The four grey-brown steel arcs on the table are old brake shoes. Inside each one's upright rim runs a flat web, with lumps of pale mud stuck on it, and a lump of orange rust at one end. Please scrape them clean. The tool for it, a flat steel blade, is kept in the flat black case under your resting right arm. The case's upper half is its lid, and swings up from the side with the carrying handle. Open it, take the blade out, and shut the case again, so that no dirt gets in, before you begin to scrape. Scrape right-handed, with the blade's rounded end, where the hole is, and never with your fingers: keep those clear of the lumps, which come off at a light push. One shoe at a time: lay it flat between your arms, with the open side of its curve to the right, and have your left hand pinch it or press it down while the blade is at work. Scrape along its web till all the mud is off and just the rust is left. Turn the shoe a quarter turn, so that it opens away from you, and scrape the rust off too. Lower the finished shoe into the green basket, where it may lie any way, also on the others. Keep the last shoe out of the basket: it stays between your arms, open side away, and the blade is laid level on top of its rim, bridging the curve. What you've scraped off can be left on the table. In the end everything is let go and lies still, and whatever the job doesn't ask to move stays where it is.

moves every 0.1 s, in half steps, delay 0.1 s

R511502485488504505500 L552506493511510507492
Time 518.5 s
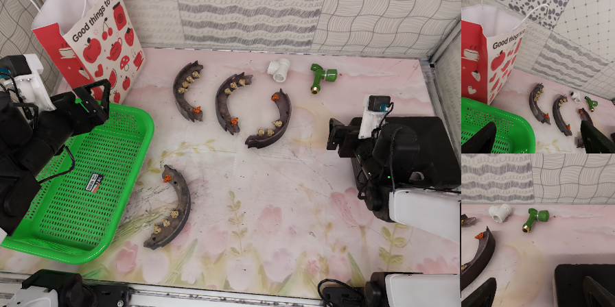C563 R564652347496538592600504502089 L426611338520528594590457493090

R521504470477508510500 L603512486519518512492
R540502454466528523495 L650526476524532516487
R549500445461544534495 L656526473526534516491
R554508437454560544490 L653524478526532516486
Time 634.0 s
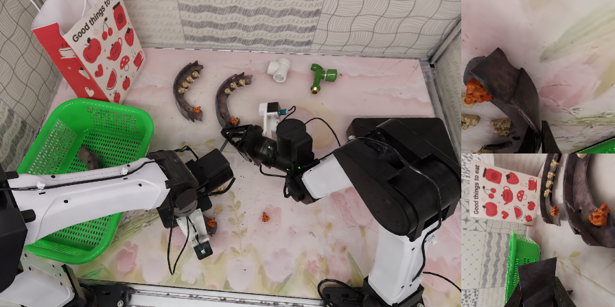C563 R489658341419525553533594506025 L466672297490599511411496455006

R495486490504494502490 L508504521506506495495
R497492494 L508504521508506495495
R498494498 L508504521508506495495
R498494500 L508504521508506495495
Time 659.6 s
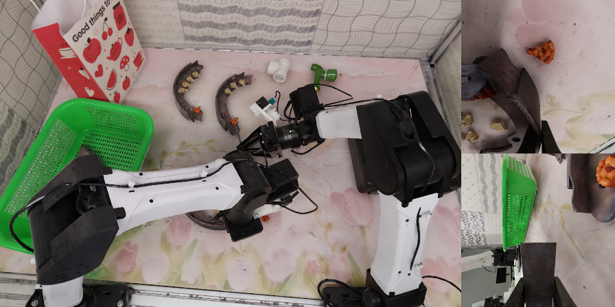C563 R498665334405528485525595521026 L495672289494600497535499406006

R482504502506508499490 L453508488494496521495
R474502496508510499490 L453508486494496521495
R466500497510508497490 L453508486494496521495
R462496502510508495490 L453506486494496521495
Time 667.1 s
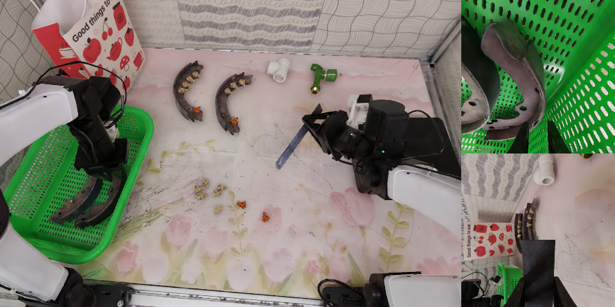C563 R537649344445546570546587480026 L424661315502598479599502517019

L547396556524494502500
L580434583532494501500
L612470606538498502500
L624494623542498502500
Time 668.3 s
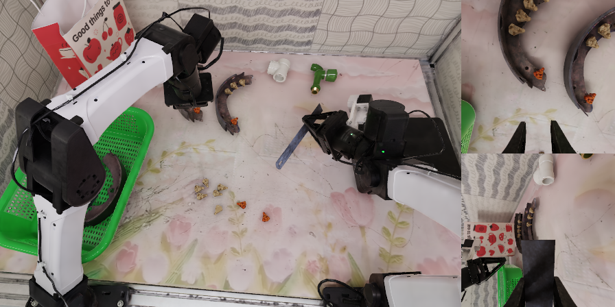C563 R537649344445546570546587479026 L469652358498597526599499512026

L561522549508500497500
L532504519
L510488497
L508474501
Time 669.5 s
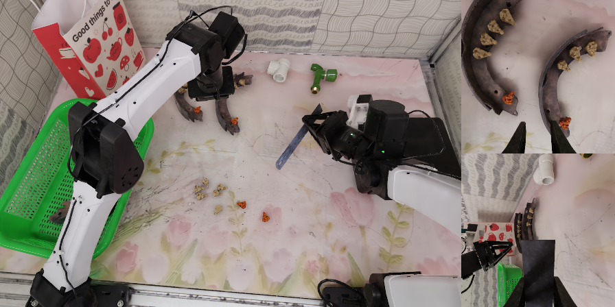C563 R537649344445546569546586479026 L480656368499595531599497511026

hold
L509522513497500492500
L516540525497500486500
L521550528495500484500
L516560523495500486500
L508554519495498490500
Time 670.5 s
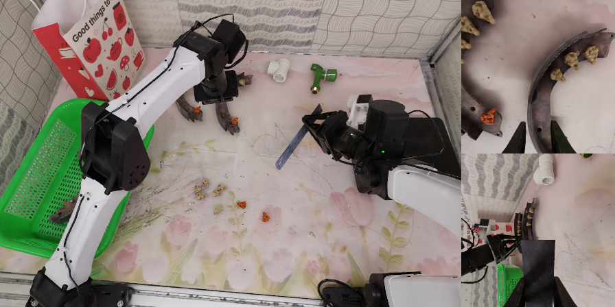C563 R537649344445546569546587479026 L483665372504595530599492511026

L496534502
L498530502
L498526502498500496500
L498520504
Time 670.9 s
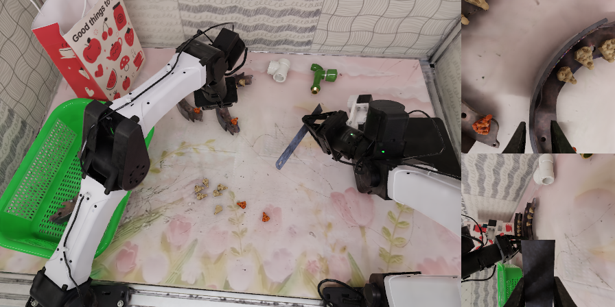C563 R537649344445546569546587479026 L483670371503596528599493511026

L498514504
L496512502
L496506502
L496504504
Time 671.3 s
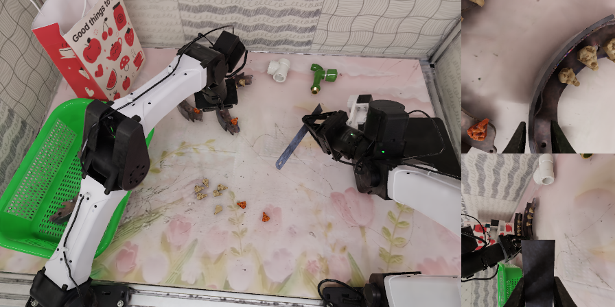C563 R537649344445546569546586479026 L483672371503596529599493511026

L496504502
L496504502
L496504502
hold
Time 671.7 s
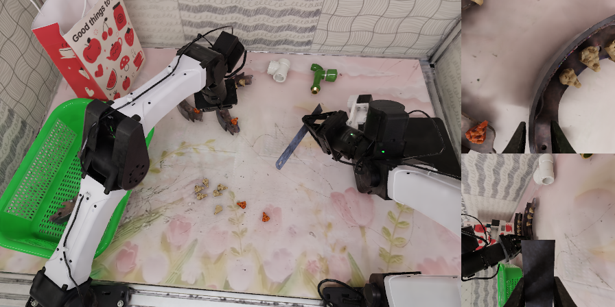C563 R537649344445546569546586479026 L483672371504596528599492512026

hold
L502496500
L502496498
hold
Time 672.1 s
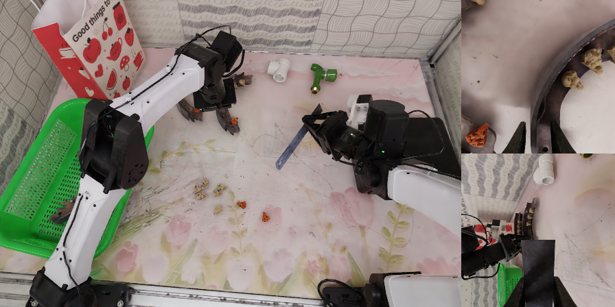C563 R537649344445546569546586479026 L483673372505596528599491512026

L502496500
L502494500
L500494500
L500494500500500500475
L500494500500500500475
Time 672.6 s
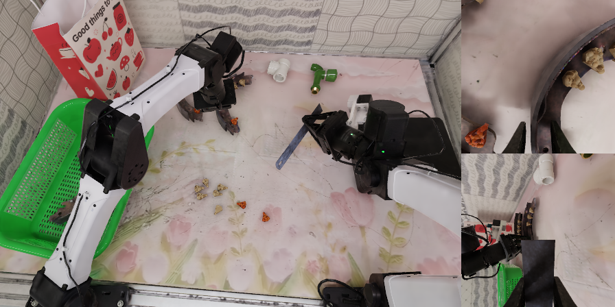C563 R537649344445546569546586479026 L483673372505596527599491512026

L497498494498500502488
L497500490496500502494
L495472488494500503494
L493442485492500505494
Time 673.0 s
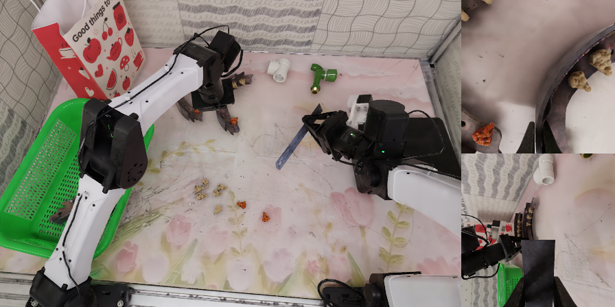C563 R537649344445546569546586479026 L481673372504596527599492513007

L497414488500496500494
L504392498512492495494
L500390476521486492494
L491382447526480494494
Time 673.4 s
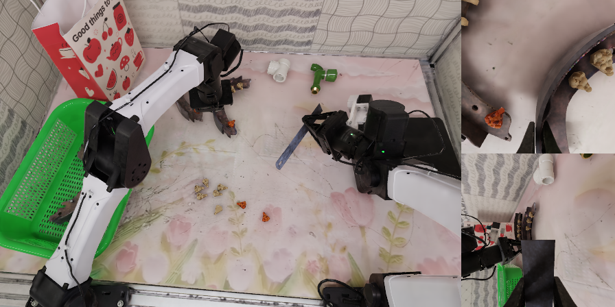C563 R537649344445546569546586479026 L479671368500598520599497513007

L475380404524478498494
L469378386524478500494
L476388394528476495495
L482396409533474493495
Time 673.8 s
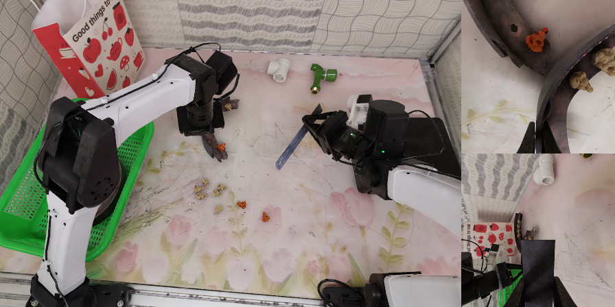C563 R537649344445546569546586479026 L473668348492599514598505519007

L482410415535472489495
L478424416535472489495
L474434412533472489495
L472442410533474489495
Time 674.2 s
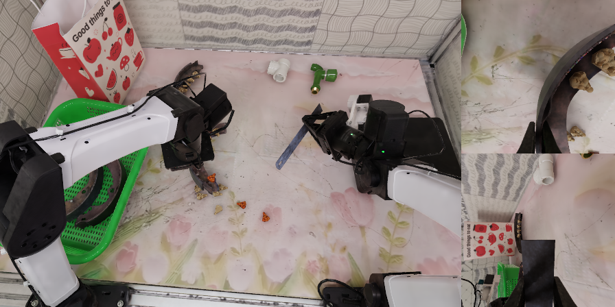C563 R537649344445546569546586479026 L467664324489599513596508526006

L481456429533478489495
L491468447533482487495
L507492491533486487495
L521514526533490487495
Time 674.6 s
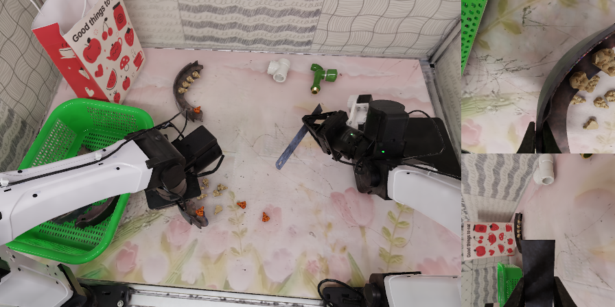C563 R537649344445546569546586479026 L460664302488598514595507531006

L522524546531492487495
L523528550531494489495
L514528543526494496495
L503528534520494502495
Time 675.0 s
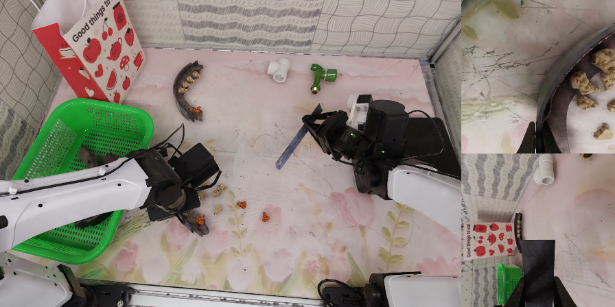C563 R537649344445546569546586479026 L460671300491598517595503532007

L507520533516494501495
L507514533516494501495
L505510532514494501495
L505510532514494501495
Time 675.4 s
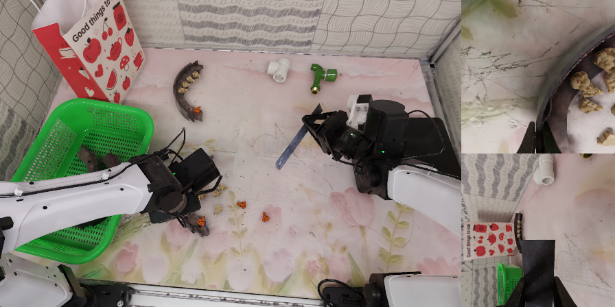C563 R537649344445546569546586479026 L460672300491598519595503532007

L505510532514494501495
L505510532514494501495
L505510532514494501495
L505510532514494501495
L503510530514494503519
L501510528512494503519
L498498524509500505515
L495488513503506508500
L499474508499534508500
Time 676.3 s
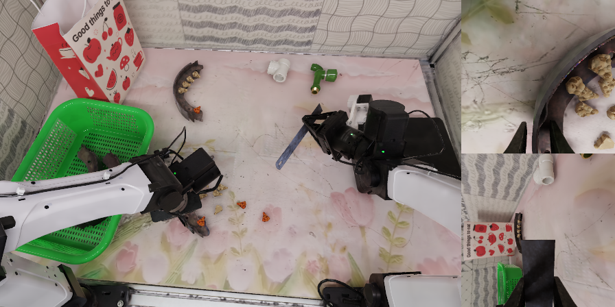C563 R537649344445546569546586479026 L461672302491597522595501532024

L502462502491562511500
L501462492483604512500
L502464484477634510500
L500470476473650511500
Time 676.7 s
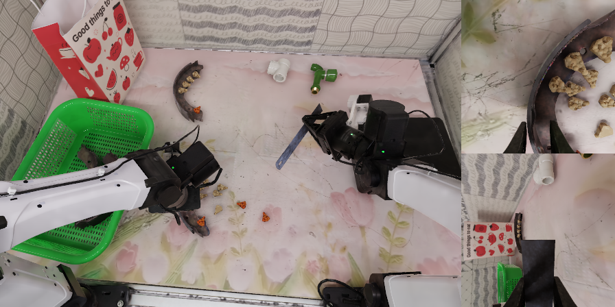C563 R537649344445546569546586479026 L461669304495597522600505503024

L497476468471656513500
L495478466469658513500
L493476467469658513500
L494476474473656513500
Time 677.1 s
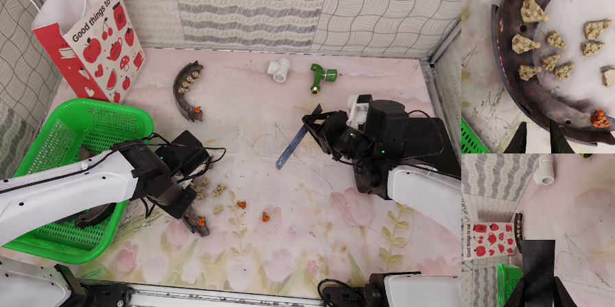C563 R537649344445546569546586479026 L460667302500599512577507437024

L494482476475654516500
L494492480482654522500
L493498487488654523500
L493500489494656525500
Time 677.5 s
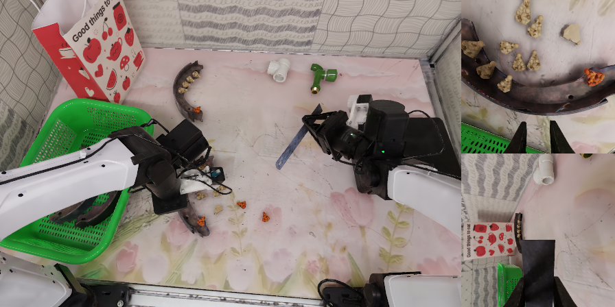C563 R537649344445546569546586479026 L461664302500600507516507401024

L495498492498656524500
L499500492500658524500
L501500492500658524500
L501504490502648522500
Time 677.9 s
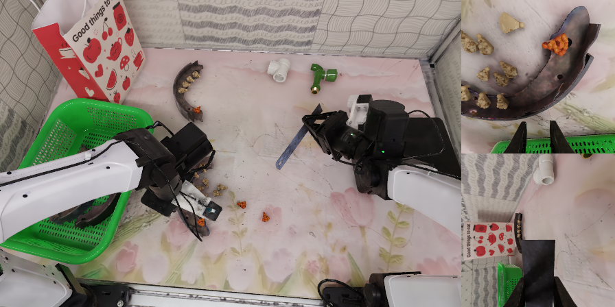C563 R537649344445546569546586479026 L460664303495599511446507416024

L499504486502636520500
L499508484499596512500
L503508488501560506500
R503496506500504500490 L503522488498530502500
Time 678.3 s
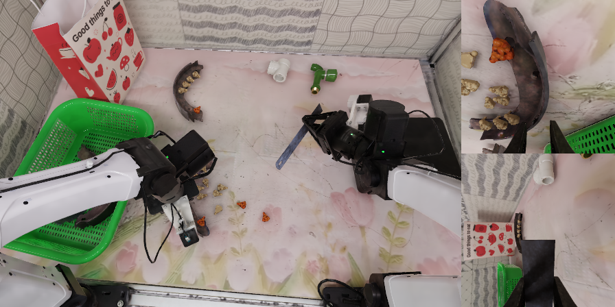C563 R537649344445546569546586479026 L460666303495598517410503457024

R507494509502508500490 L501532486496512500500
R518484520508530503490 L498532482494506503500
R529474529516552504490 L494530478492504505500
R516468504528588518490 L492524477490504505500
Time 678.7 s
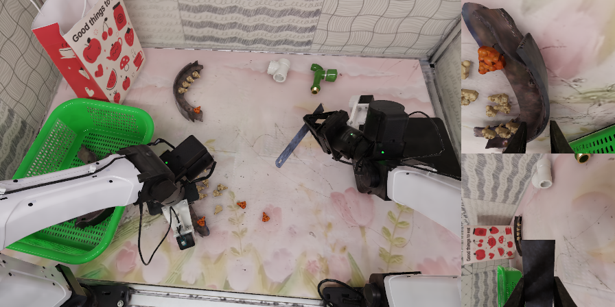C563 R538650344449546573545586477026 L461669304497598520406504466024

R506456481539618531490 L490518475489504507500
R485470451541626532490 L492512477489504507476
R487478445541630532490 L492510477489504507476
R473490442541620526490 L496510478488504505491
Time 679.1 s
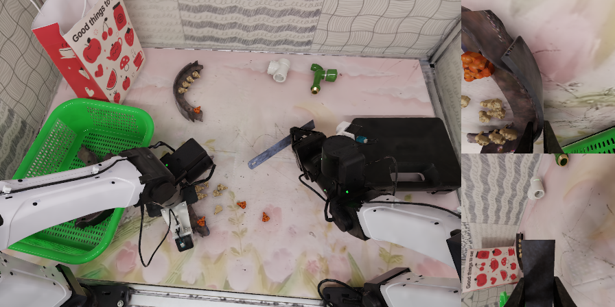C563 R529652337475538589532590470026 L460671303495598519406502467009

R449512426534610519490 L498510480488502503494
R439516451528582516490 L500510482490502501494
R436504484525560514490 L502510484492502501494
R474508519517542508490 L501516484492502501494
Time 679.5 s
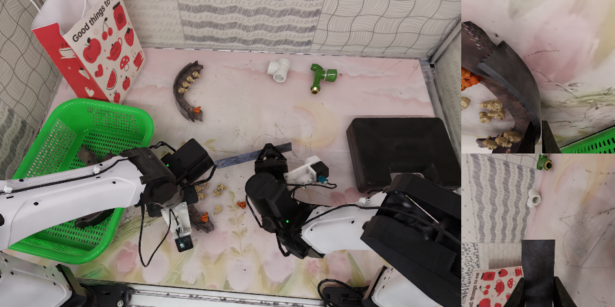C563 R513657329503529596518594471026 L460671303495598519406501467007

R504516538508528501490 L500520482490502501494
R519514526504518496490 L500520482490502501494
R518508516504514496490 L498520482490502501494
R513498505506510497490 L498520482490502501494
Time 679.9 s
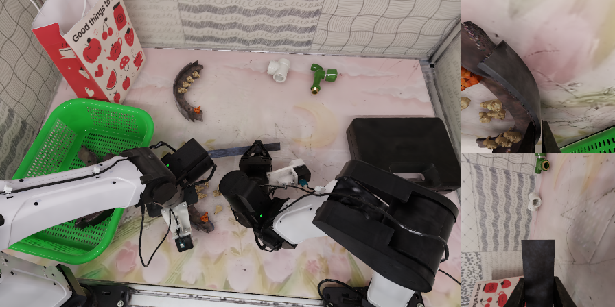C563 R509660333512526596512595472026 L460671303495598519406501467007

R511494505506510497490 L498520480490502503494
R510496503504508498490 L498520480490502503494
R510496503504508496490 L498520480490502503494
R508498501502508498490 L496520480490502503494
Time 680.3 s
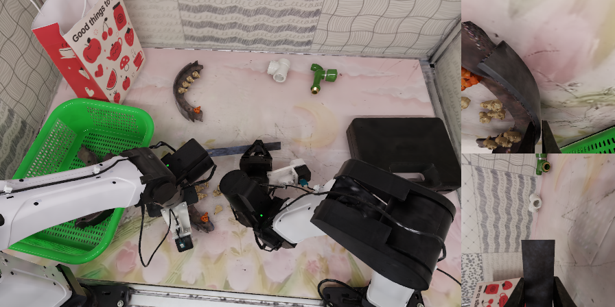C563 R510659333513525596512596473026 L460671303495598519406501467007

R506498501502506498490 L496520480490502503494
R504500502 L498520480490502501494
R504504500 L498520480490502501494
R502504498 L498520480490502501494
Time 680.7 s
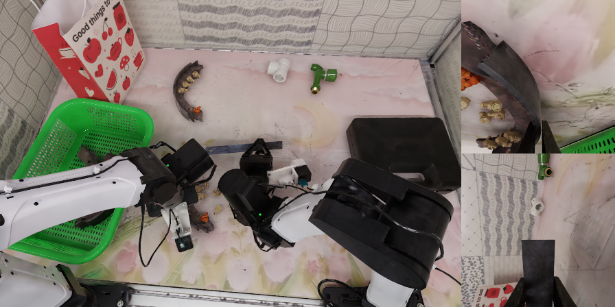C563 R510659334516524596512596474026 L460671303495598519406501467007

L498520480490502503494
L498520480490502501494
R481492512504486496490 L498520480490502501494
R460482526507472493490 L498520480490502501494
R470490521508478495490 L498520480490502503494
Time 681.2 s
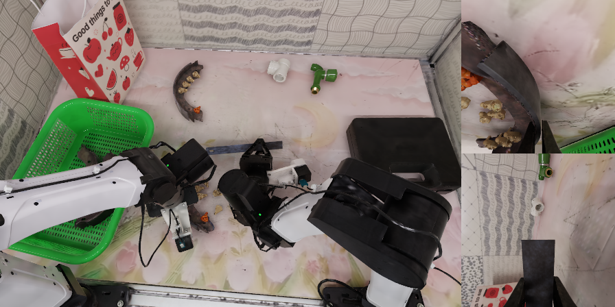C563 R510659334516523596514596475026 L460671303495598519406501467007

R485500511504492502490 L498520480490502503494
R488518499504502504490 L496520480490502501494
R487536493502508504490 L498520480490502501494
R485540491502508502490 L498520480490502501494
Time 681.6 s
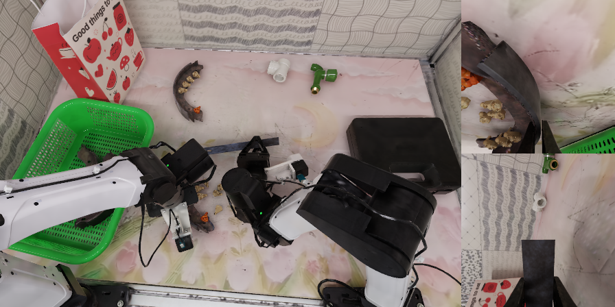C563 R509661336514522597517596476026 L460671303495598519406501467007

R483532490 L496520480490502501494
R485512493503502506490 L498520480490502501494
R486508495500496502490 L496520480490502501494
R475506492498490500490 L498520480490502501494
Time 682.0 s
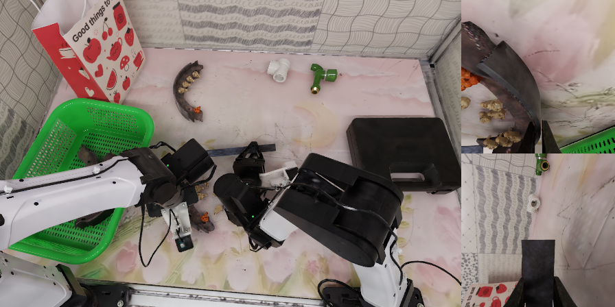C563 R507665335517521596515596477026 L460671303495598519406502467007

R465508489500486500490 L496520480490502503494
R449508487500476500490 L496520480490502503494
R439506488500468500490 L496520480490502501494
R433504492498458498490 L498520480490502501494
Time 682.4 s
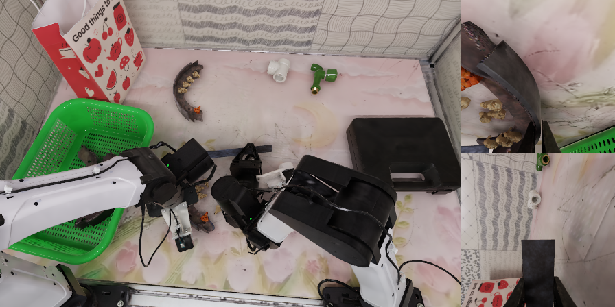C563 R504665335514520597515596478026 L460671303495598519406502467007

R430502499498452498490 L496520480490502503494
R432504502500448496490 L496520480490502503494
R428504503500442498490 L496520480490502501494
R430506499500438496490 L496520480490502501494
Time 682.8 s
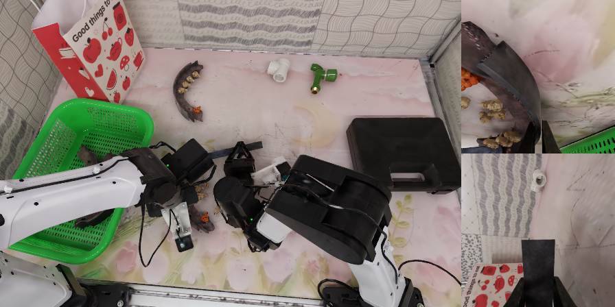C563 R499665336501519598519596481026 L460671303495598519406502467007

R427504493500434496490 L496520480490502503494
R420504483499430494490 L496520480490502503494
R418506478499428494490 L496520480490502503494
R423504475501428492490 L496520480490502501494
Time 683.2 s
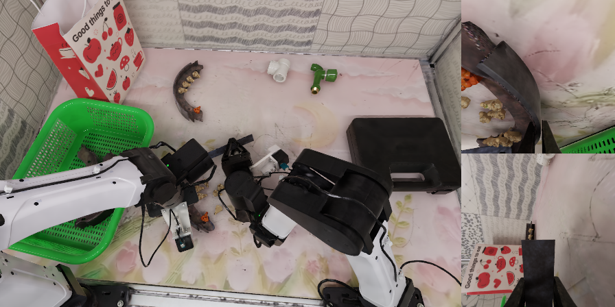C563 R493665339481519596523596485026 L460671303495598519406502467007

R425506471501426492490 L496520480490502501494
R429506468503426490490 L498520480490504501494
R435506468503428490490 L498520480490504501494
R454502476505440489490 L496520480490502503494
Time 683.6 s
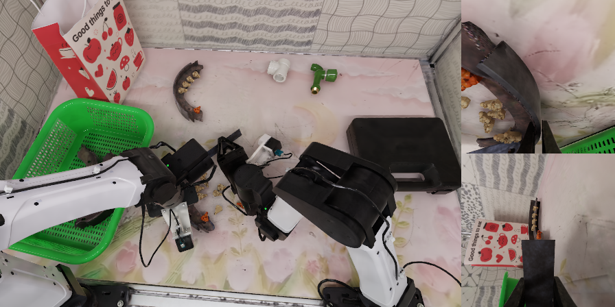C563 R487664339458519589528596492026 L460671303495598519406502467007

R466500477505446489490 L496520480490502501494
R487500473503460490490 L496520480490502501494
R505502465501468490490 L496520480490500501494
R519494466499474490490 L496520480490500501494
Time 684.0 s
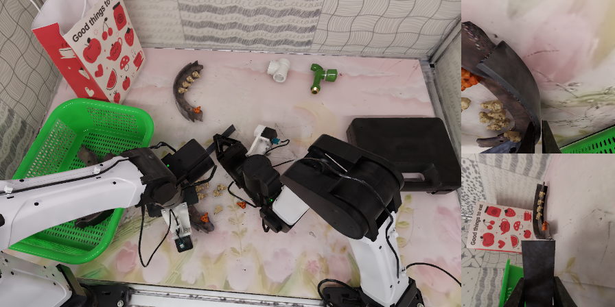C563 R485663340445518582529596498026 L460671303495598520405501468007

R529486471497478488490 L496520480490500501494
R537470483499484490490 L496522480490500501494
R535450493504490496490 L496520480490500501494
R515454493506490501490 L496520480490500501494
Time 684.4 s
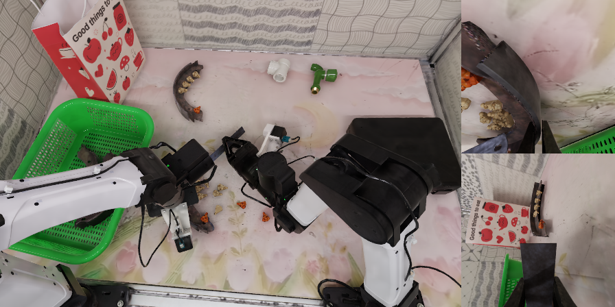C563 R491662338443523579533594497026 L460671303495598520405501468007

R501464492506490503490 L496520480490500501494
R491478487506488501490 L496520480490500501494
R491484487504488502490 L496520480490500501494
R491480487506490501490 L496520480490500501494
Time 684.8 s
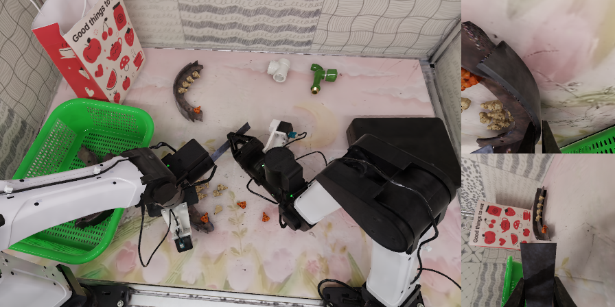C563 R493659339443523579534594497026 L460671303495598520405501468007

R493478489506490503490 L496520480490498501494
R493478493506492503490 L496520480490500501494
R494476497507496505490 L496520480490500501494
R496482500504498504490 L496520480490500501494
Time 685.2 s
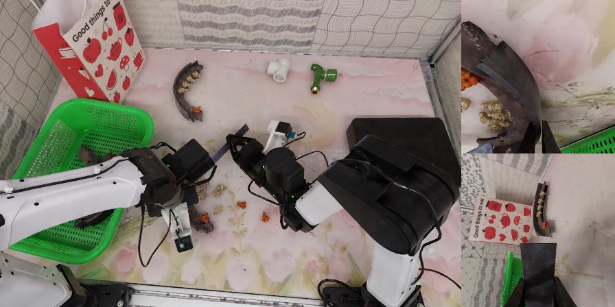C563 R492659338440523577534594499026 L460671303495598520405501468007

R500488500 L496520480490500501494
R500492500 L496520480490500501494
R500496502 L496520480490500501494
L496520480490500501494
